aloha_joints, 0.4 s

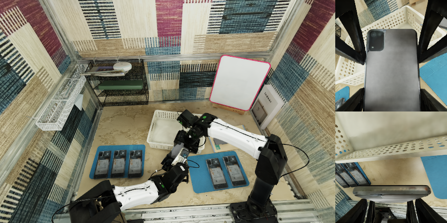R joints 39 103 90 -60 -12 70, 292 -21 156, 7 34 -94, -47 -82 -33, 73. L joints -64 86 35 16 -39 0, 255 13 126, 83 -31 -46, -49 -80 -35, 76. Camera -72 88 879, 65 -7 -76, -14 -99 -2
[-1.120, 1.497, 0.619, 0.276, -0.682, 0.002, 0.83, 0.681, 1.798, 1.572, -1.040, -0.214, 1.214, 0.79]

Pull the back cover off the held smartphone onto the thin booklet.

[-1.119, 1.497, 0.619, 0.272, -0.683, 0.001, 0.65, 0.680, 1.799, 1.569, -1.040, -0.219, 1.214, 0.65]
